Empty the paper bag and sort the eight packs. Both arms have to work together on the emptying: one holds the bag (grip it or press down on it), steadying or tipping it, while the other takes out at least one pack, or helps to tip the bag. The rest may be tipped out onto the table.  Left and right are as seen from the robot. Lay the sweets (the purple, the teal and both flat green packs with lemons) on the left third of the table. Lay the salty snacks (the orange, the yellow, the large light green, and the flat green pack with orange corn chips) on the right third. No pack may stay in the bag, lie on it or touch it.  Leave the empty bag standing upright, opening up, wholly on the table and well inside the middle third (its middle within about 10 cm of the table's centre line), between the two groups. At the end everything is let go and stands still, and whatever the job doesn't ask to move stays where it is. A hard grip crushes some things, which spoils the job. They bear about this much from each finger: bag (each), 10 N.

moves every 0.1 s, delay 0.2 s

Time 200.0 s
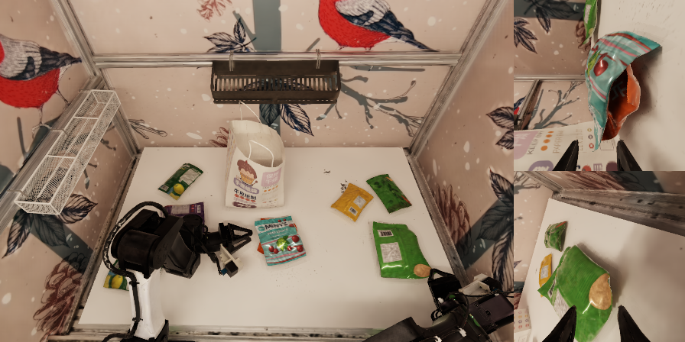C550 R620707325518556581539571441039 L489712360594520526483598488035

R497499501
hold
hold
hold
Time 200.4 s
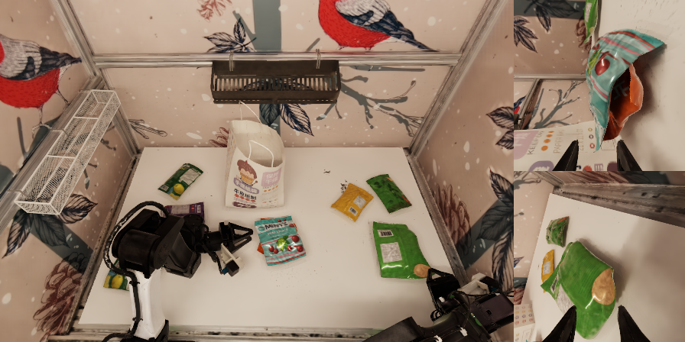C550 R619707325515557581539572442039 L490712361594520527483598488035

hold
hold
R499482499498495495511 L507501502
R497465498496489491511 L514501505
R483453502492476481506 L519502507
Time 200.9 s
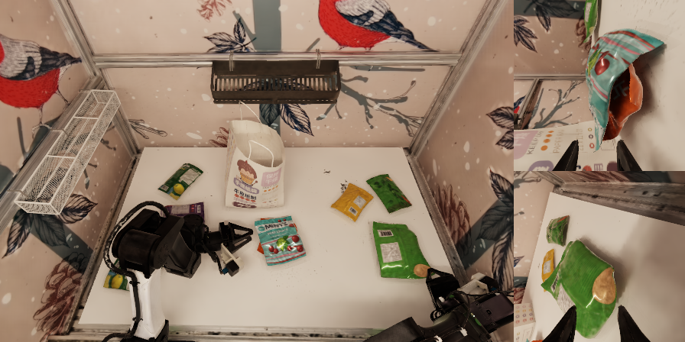C550 R618707325514557581539572442041 L490712361594520527483598488035

R465455505488464475500 L520503508
R447472508484456472500 L517503508
R444487507481455470500 L516502508
R445499506481455469500 L513500507
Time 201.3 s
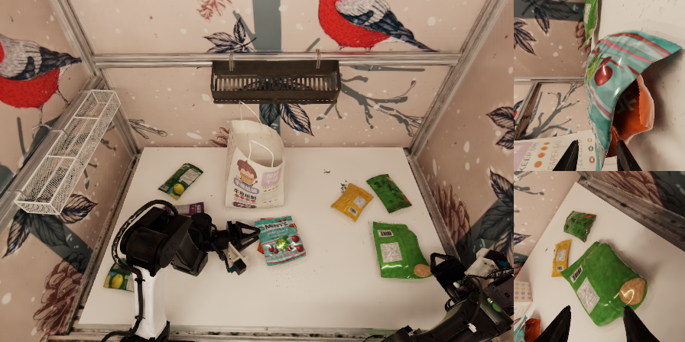C550 R614688330505558581568558455049 L496713362595520525483598489035

R450502506483456467500 L510498506
R456506507485456466500 L506496505500498499500
R459509509487457466500 L504494504501498498500
R461511511489456466500 L502492503501498497500
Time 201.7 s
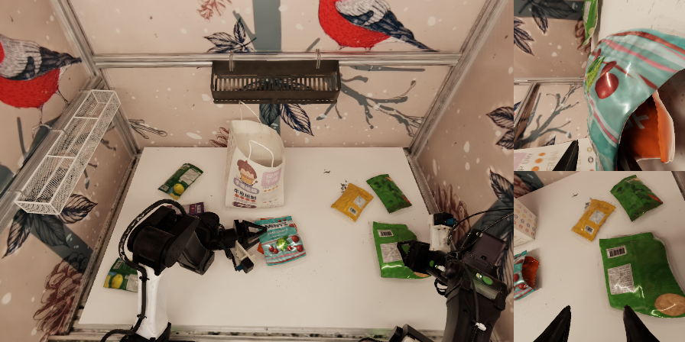C550 R591682337482569570596528497049 L501714363595520526483598489035

R462511513491455466500 L501490502502499497500
R463511514494454467500 L500491502502500497500
R463513514495452468500 L500493501
R464515511496451470500 L500494501
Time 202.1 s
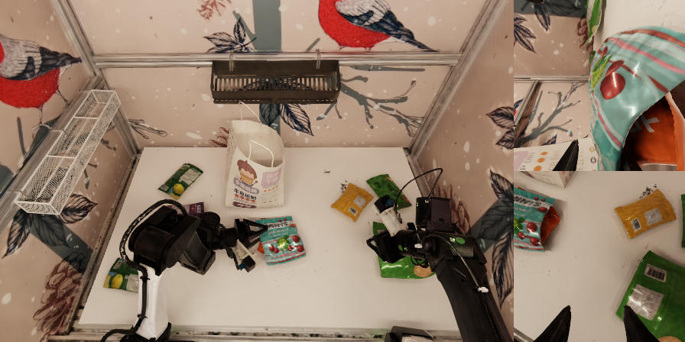C550 R571683343470582548587503548049 L501712364594518527485598488035

R464516511497450473500 L501496500
R473517508497458477500 L500496500
R481516504497465481500 L500497500
R496511500498479486500 L500498500
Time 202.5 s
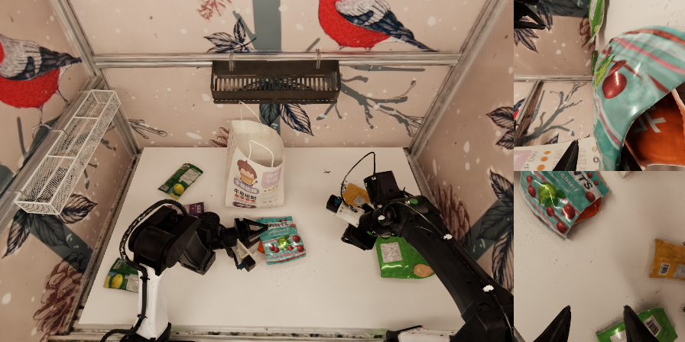C550 R553687349471591528548489587049 L501711364595517528486598489035

R505507497498490490500 L501498499
R510506495498497492500
R511506495498500493500
R510506496498500494500
